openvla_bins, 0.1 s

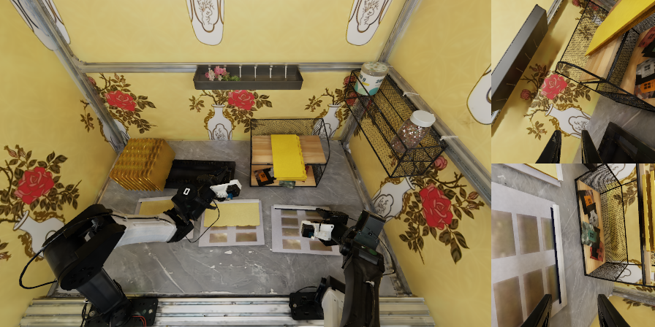R 249 183 729, -33 -25 91, 12 -97 -22, 43. L -69 30 749, 53 -66 54, 42 75 51, 18. Camera 799, -1 -64 -77

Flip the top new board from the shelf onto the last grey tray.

128 128 128 128 128 128 127 135 127 128 131 127 133 56
